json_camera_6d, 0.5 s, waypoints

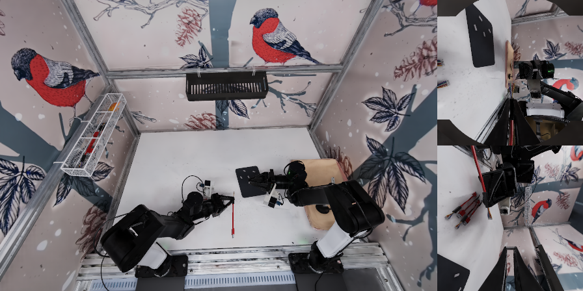R 143 155 802, -100 -1 7, -4 -73 -68, 12. L 53 233 794, 90 -18 41, 22 -63 -74, 7. Camera 891, -1 -64 -77
{"right": {"position": [0.143, 0.155, 0.802], "rotation": [-0.061, 0.685, -0.726, -0.043, -0.728, -0.684], "gripper": 0.012}, "left": {"position": [0.053, 0.233, 0.794], "rotation": [-0.389, -0.755, 0.527, 0.216, -0.632, -0.745], "gripper": 0.007}}

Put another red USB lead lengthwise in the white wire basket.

{"right": {"position": [0.113, 0.148, 0.797], "rotation": [-0.035, 0.749, -0.662, -0.023, -0.662, -0.749], "gripper": 0.000}, "left": {"position": [0.056, 0.200, 0.758], "rotation": [-0.510, -0.664, 0.547, 0.015, -0.642, -0.766], "gripper": 0.000}}
